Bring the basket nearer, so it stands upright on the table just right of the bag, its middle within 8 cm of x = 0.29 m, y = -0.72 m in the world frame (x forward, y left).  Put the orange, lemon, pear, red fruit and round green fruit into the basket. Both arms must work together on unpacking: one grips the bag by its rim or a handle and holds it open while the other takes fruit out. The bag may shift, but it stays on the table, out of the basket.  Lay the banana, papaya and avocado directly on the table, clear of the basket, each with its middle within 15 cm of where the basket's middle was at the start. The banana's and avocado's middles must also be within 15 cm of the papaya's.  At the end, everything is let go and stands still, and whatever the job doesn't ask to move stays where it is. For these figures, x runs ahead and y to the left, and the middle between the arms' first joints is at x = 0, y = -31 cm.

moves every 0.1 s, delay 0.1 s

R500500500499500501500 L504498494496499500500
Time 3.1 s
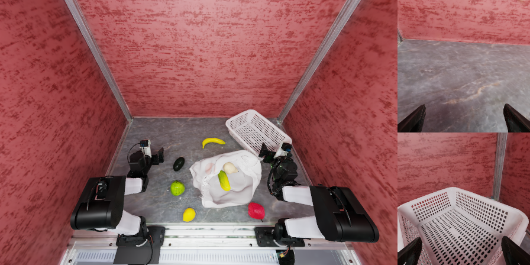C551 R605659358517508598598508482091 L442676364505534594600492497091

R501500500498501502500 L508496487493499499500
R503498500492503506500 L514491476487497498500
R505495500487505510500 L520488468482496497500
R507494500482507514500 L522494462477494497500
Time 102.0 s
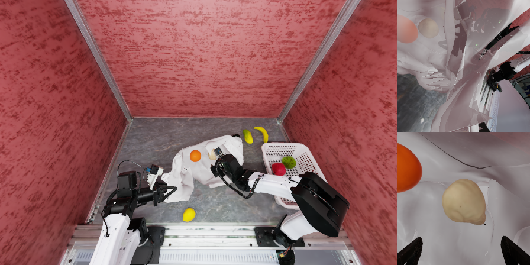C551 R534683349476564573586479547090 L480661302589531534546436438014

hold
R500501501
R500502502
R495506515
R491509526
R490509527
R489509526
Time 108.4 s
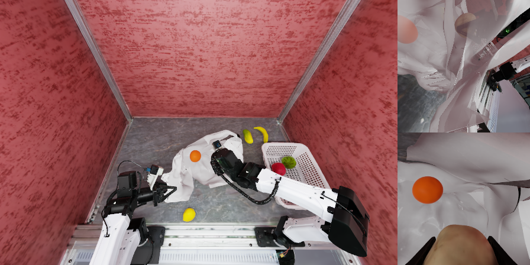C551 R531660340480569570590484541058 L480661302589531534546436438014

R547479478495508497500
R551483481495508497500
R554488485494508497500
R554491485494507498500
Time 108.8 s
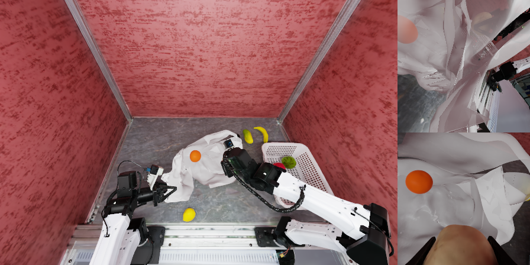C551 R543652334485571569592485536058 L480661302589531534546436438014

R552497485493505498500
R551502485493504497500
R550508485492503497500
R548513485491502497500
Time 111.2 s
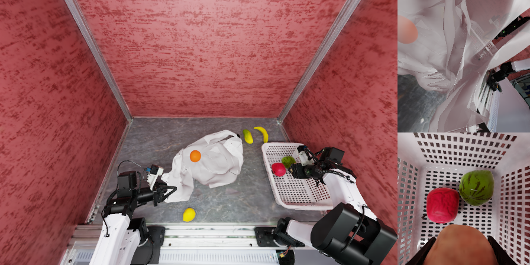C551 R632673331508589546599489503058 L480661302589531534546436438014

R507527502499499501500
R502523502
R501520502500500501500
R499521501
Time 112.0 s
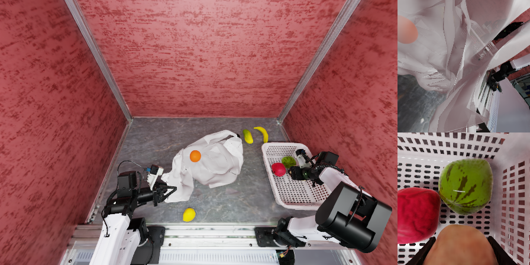C551 R637686334509589545599489503058 L480661302589531534546436438014

R494515495
R494515496
R494514496
R493513496
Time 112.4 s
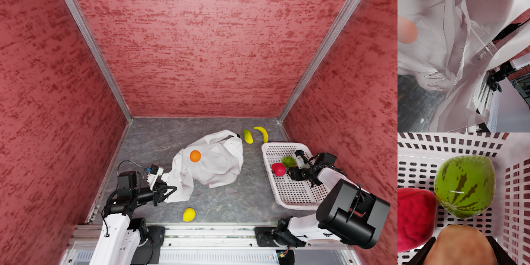C551 R638689334509589545599488503058 L480661302589531534546436438014

R493510495
R493507494498500503500
R493506493498500503530
R492506493498500503530
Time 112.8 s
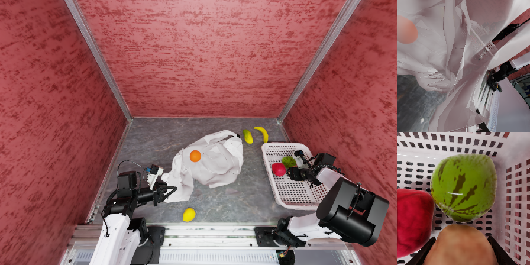C551 R638690335509589545599488503064 L480661302589531534546436438014

R491506493498500503517
R492506494498500503500
R494503496
R496501497
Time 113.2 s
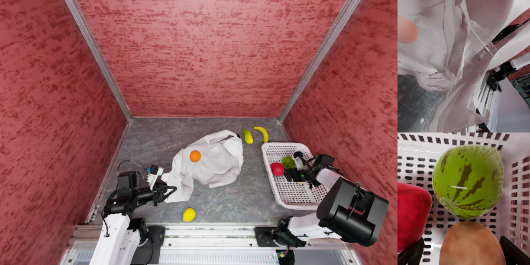C551 R637692334508589544599489503087 L480661302589531534546436438014

R496501498
R497500498
R498499499
hold
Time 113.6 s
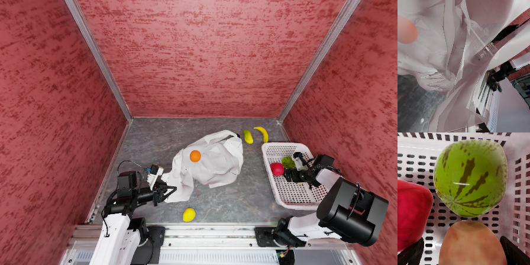C551 R637692333507590543600491503087 L480661302589531534546436438014

hold
R500498501
R500498501
R501498501
R501498501
hold
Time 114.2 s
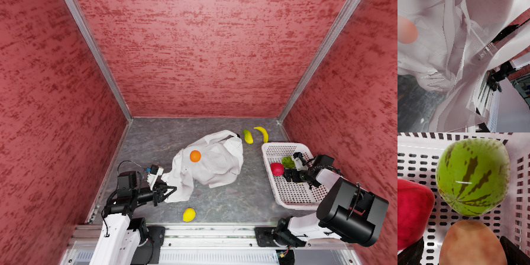C551 R636692333507590543600491503087 L480661302589531534546436438014

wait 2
R501497500
R501495499
R499481497
R497467495
R492457495502496500500
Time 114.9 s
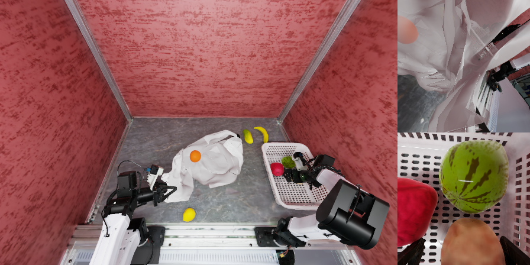C551 R636690332507590543600491503087 L480661302589531534546436438014

R488453496503494500500
R479460494502491502500
R472465494501490503500
R466470496501489504500
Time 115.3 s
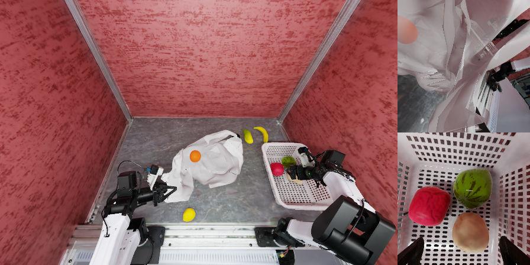C551 R633675331506587549599490506087 L480661302589531534546436438014

R461472498502488504500
R457475500502487503500
R456477500503488503500
R455480501503489502500
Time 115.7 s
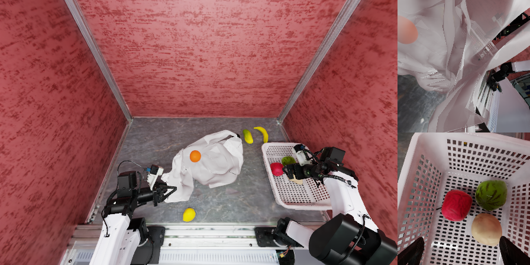C551 R621666330498586551598492517087 L480661302589531534546436438014

R456481501503490503500
R456484501503491503500
R457486501503492503500
R457488501504492503500
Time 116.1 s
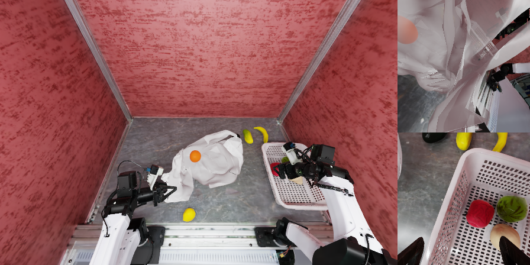C551 R606660330489583555595493530087 L480661302589531534546436438014

R458490500503493502500
R459493500503494502500
R460495501502495501500
R462495503503495500500
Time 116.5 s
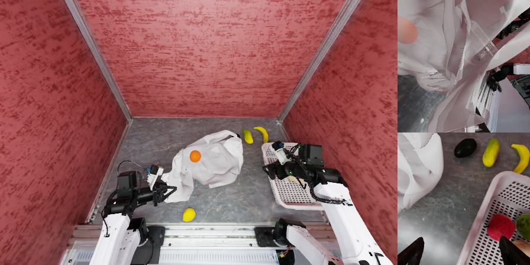C551 R590656330479580556591495542087 L480661302589531534546436438014

R463493506504496500500
R464492508505496500500
R464491510506497500500
R463490511507497500500
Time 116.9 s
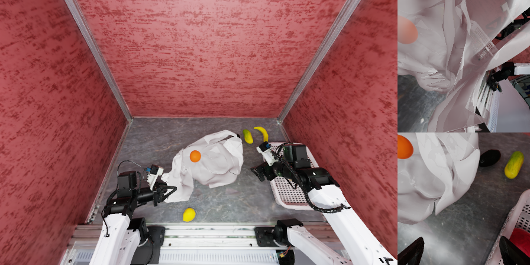C551 R577655329471579555586496551087 L480661302589531534546436438014

R462489513508497500500
R462489516508497501500
R461488518508497501500
R459486520509496501500
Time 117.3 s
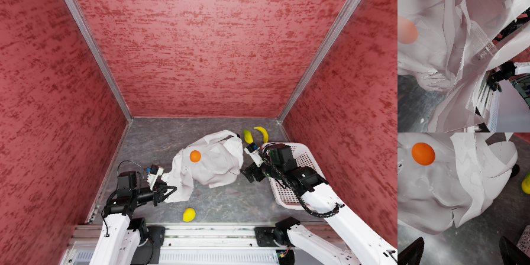C551 R561654328464577553580496560087 L480661302589531534546436438014

R457483521510496502500
R456482521511495503500
R455484521511495503500
R454487521511495503500
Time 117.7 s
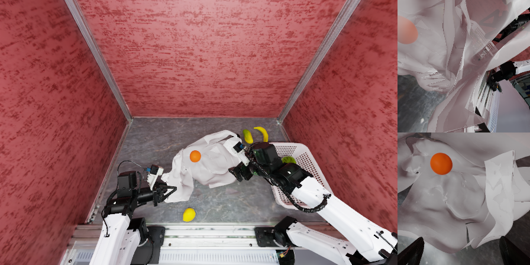C551 R547653330458574552574495567087 L480661302589531534546436438014

R452489521511495503500
R452493522512495504500
R453496522512494504500
R454501523512494505500
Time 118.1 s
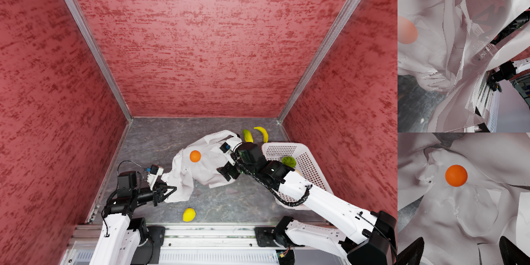C551 R533655332452572550567493574087 L480661302589531534546436438014

R455505524512493505500
R458511526512493505500
R462516528512492505500
R473510521510494504500
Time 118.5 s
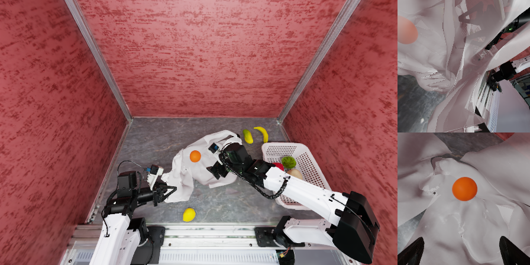C551 R522661337447568550562491578087 L480661302589531534546436438014

R477511520510493504500
R481509521509493504500
R482513522509493504500
R487512517507495502500
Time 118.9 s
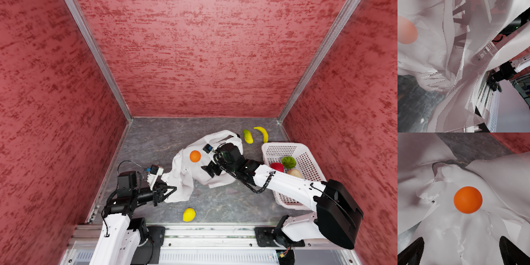C551 R515666341442564550557488582087 L480661302589531534546436438014

R490509517506497502500
R491505517506498502500
R493507517505498502500
R494507516505499501500
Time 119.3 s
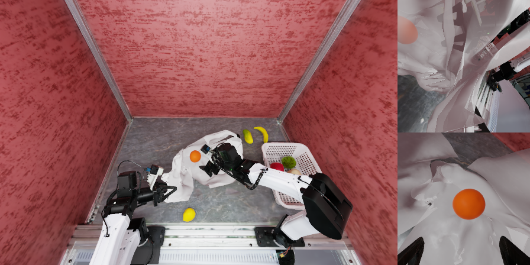C551 R513670344439563549554487583087 L480661302589531534546436438014

R494504516505499502500
R493504515505499501500
R494504515505499501500
R494504515505499501500
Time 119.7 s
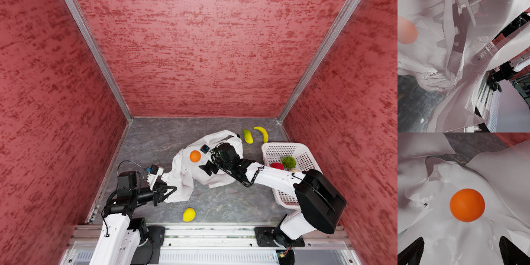C551 R513672345438562548553487584087 L480661302589531534546436438014

R494500514505499502500
R495498513505500502500
R495496511504500502500
R495497510504500501500
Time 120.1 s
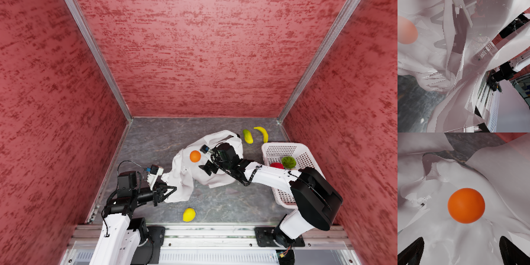C551 R512674347438562548552487584087 L480661302589531534546436438014

R496497510504500501500
R496497510504500501500
R497497509503500501500
R497496507
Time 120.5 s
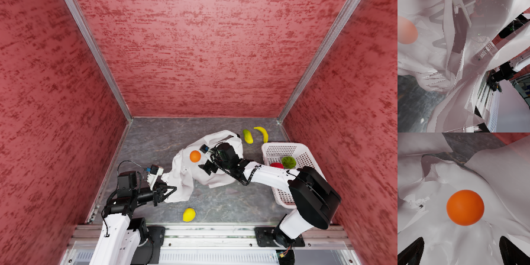C551 R512674348437561549552486584087 L480661302589531534546436438014

R498497504
R499499502
hold
hold
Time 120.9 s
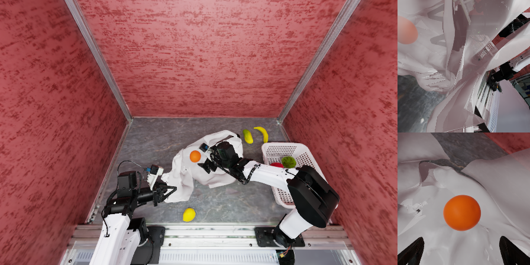C551 R511673349437559550552485584087 L480661302589531534546436438014

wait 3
R498502501
R496504502
R487513510
R480518515
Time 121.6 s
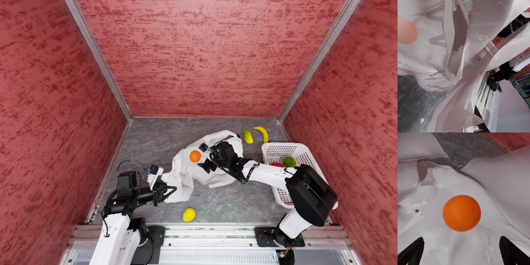C551 R510674350437560550552485584087 L480661302589531534546436438014

R482515513
R484512512
R484507510
R482506511
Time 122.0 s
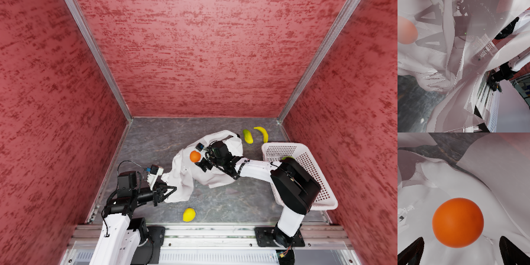C551 R506680355438561549552485584087 L480661302589531534546436438014

R486505506
R488505503
R489504503
R489504503
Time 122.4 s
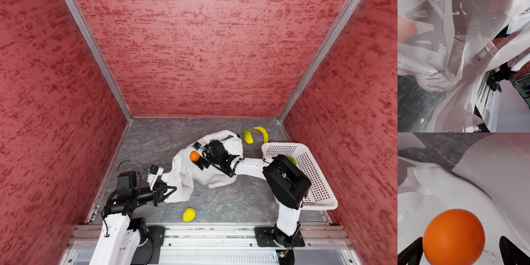C551 R503682358437560549551485584087 L480661302589531534546436438014

R490506502
R490506502
R490505502
R490505502
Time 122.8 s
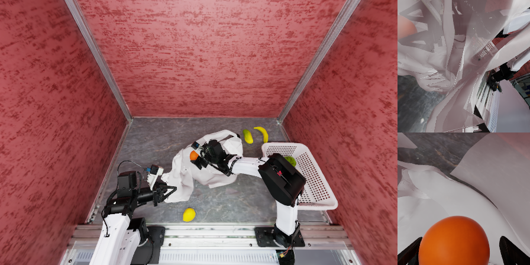C551 R500684360437560549551485584087 L480661302589531534546436438014

R492504500
R494503499
R496501498
R496500498501501500495
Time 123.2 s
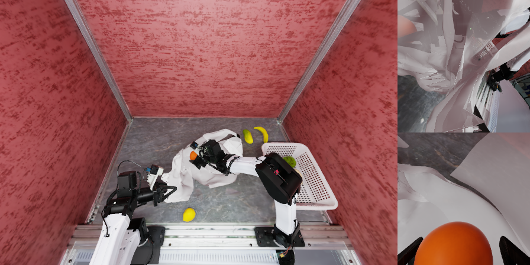C551 R499685361437560549551485585087 L480661302589531534546436438014

R496500498501501500495
R496501497500501500494
R497501497500501500494
R499502498500501500494
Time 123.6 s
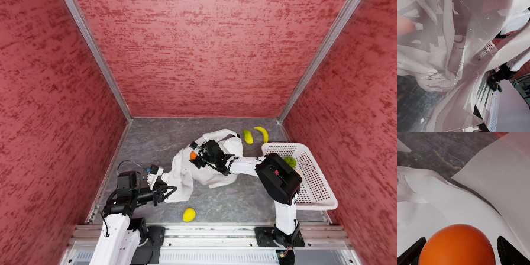C551 R498685361437559550552484584080 L480661302589531534546436438014

R500502499500500500494
R501502500500500499494
R501503499499500499494
R501502499499500499494
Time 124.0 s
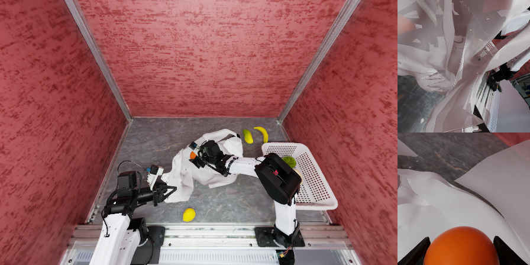C551 R498685360437559550552484584071 L480661302589531534546436438014

R501502499499500499494
R501502499499500499494
R501502499499500499494
R501502499499500499494
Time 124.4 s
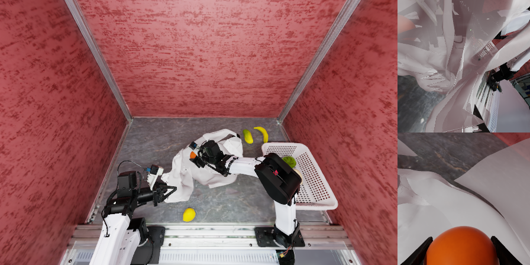C551 R498685360437559550552484584064 L480661302589531534546436438014

R501502499499500499494
R501502499499500499495
R501501499500500500495
R501501499500500500507
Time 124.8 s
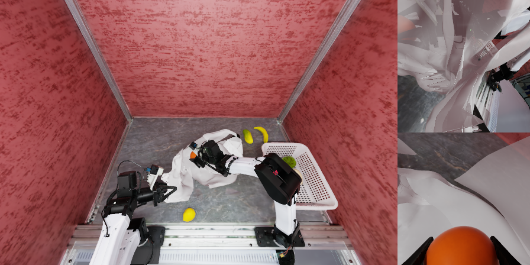C551 R498685360437559550552484584063 L480661302589531534546436438014

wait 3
R502500499
R502499498
R511489491
R520480485
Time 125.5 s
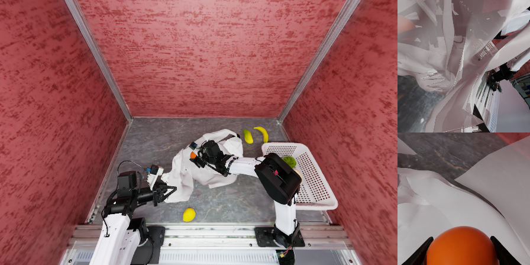C551 R498685360437560550552484584063 L480661302589532534546436438014

R527470479
R529461478
R528458478500502502500
R528459477499505502500
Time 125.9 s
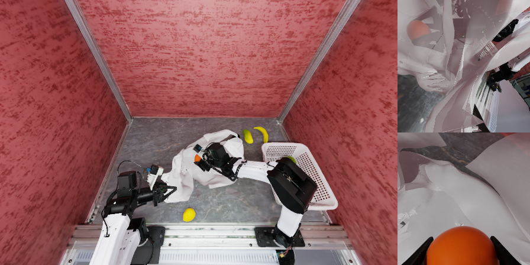C551 R504682353439562549552485584063 L480661302589531534546436438014

R531464476497508501500
R533469475496510501500
R536473476495511500500
R537476476494512500500
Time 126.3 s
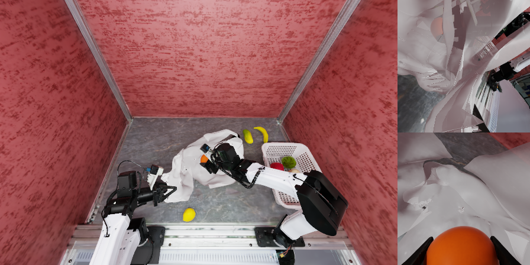C551 R514670345441562551557487581063 L480661303589531534546437438014

R538478476494512500500
R540480476494512500500
R542482478493512500500
R544484480493512500500
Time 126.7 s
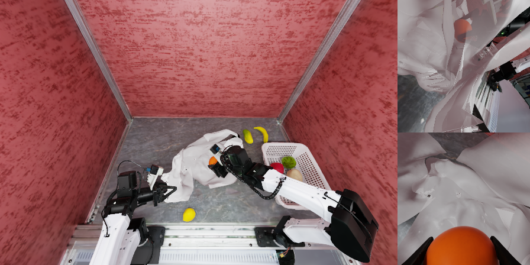C551 R525663337446565554565492575063 L480661303589531534546437438014

R547486482493512499500
R550489484493513499500
R551491486493512499500
R550493486493512499500
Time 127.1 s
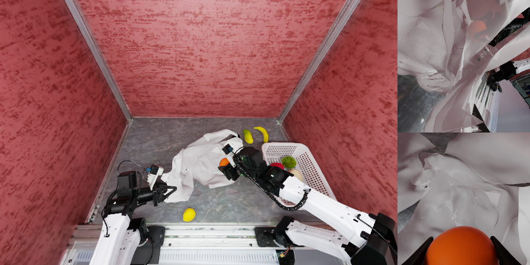C551 R536658332451567556572495569063 L480661303589531534546437438014

R550495487493511499500
R548496486492510499500
R547497486492509500500
R545497486492507500500
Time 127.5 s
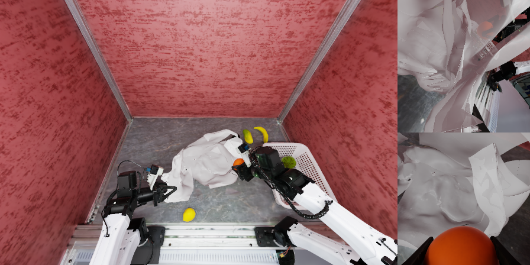C551 R554655330462572558583498556063 L480661303589531534546437438014

R544496487493506501500
R542494488495505501500
R540492489496504502500
R538491489497503502500
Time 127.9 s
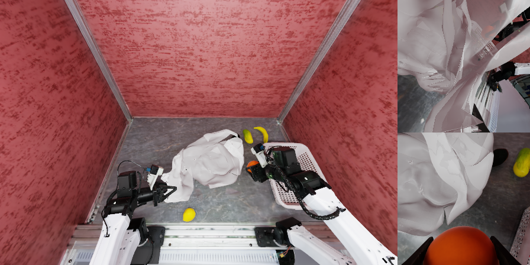C551 R571657327471578556590502544063 L480661303589531534546437438014

R537492490497503502500 L500506500
R536494490497502502500 L500513500
R535496491498502502500 L500512500500500499537
R534499492498502501500 L500509500500500499537
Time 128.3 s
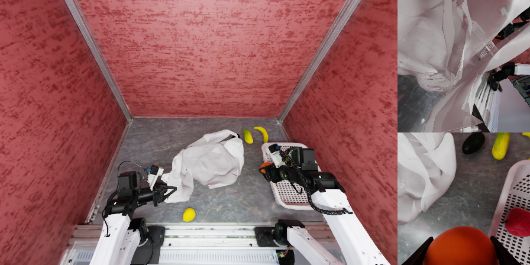C551 R587658325477581554594505533063 L480663302589531534546437438019

R533504493498502501500 L500503501500500500526
R532506494498502501500
R532509495498502501500 L496500500500497499500
R530512495498502501500 L491498500500494499500
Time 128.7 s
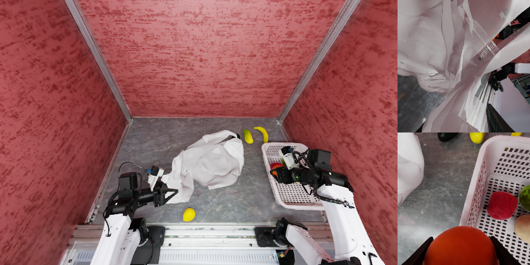C551 R601662323483585550597506522063 L480664302589531534546437438050

R528517496498503501500 L479491500499487499500
R526522496499503501500 L471487498498481499500
R524528497499504501500 L466480499497482504505
R523530499499505501500 L467477498495487509505
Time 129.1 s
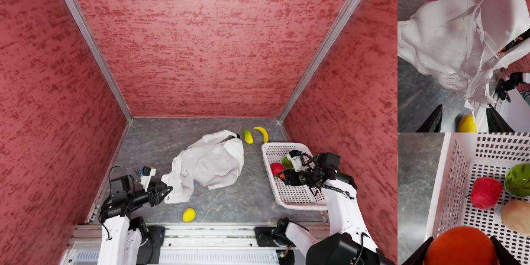C551 R612669321487588546599508513063 L471662305580532550558438447051

R520532503500505500500 L468479499492491513500
R518532505500506499500 L472486498490493515500
R514522506501504498500 L483493494492496513500
R512517507502504497500 L485496494492496511500
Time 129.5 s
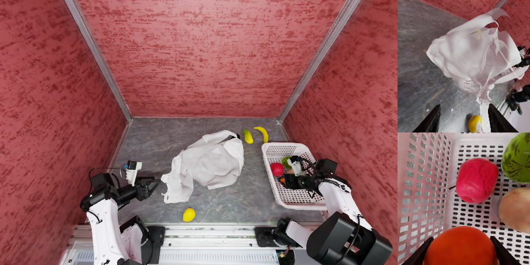C551 R617681320487590541599511507063 L459654309568542560571444458055

R510513508503504497500 L485497496491495509500
R508515506502504498500 L483495499492495509500
R506512504502503499500 L486496500492496508500
R505510504502502499500 L491499498493497505500
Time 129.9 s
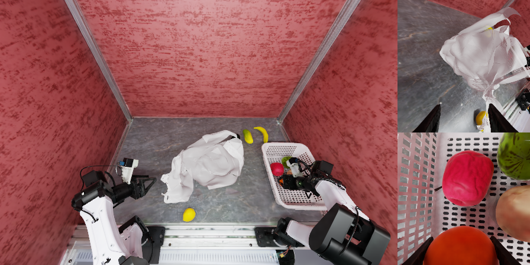C551 R619687321490590542600509504063 L454652310560551561579451463055

R504508504 L496501496494498502500
R503508504 L498501496495498500500
R502507503 L499500496496498500500
R501507503 L499500496496498500500
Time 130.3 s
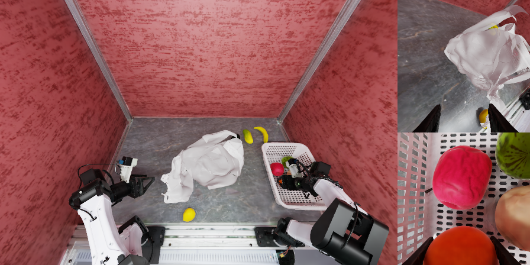C551 R620690322491590542600508503063 L453652310558554561581453465055

R501507503 L500500496496498500500
R500506503 L500499497497499499500
R500503502 L500499498
hold
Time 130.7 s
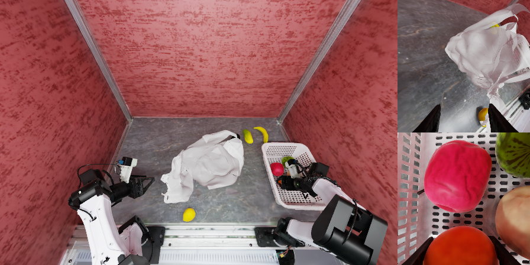C551 R621693323492590542600508502063 L453652310557556560581452467055

R498499501501500500526
R498499500501500501526
R498500500501500501515
R498500500
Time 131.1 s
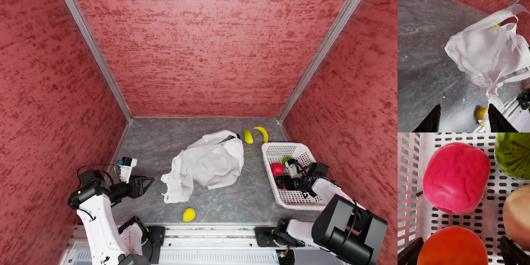C551 R621693323492590543600508502088 L453652309558556560581451468055

hold
R499498500
R499498501
R499498501
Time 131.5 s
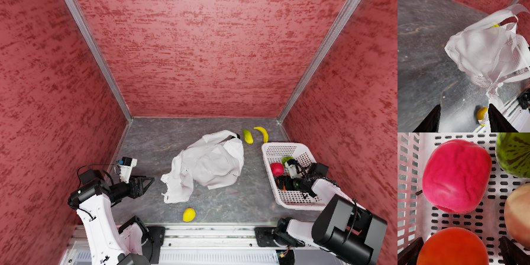C551 R621693323492590543600508502088 L453652309558556559581451468055

R499498501
R499498501
R499498501
hold
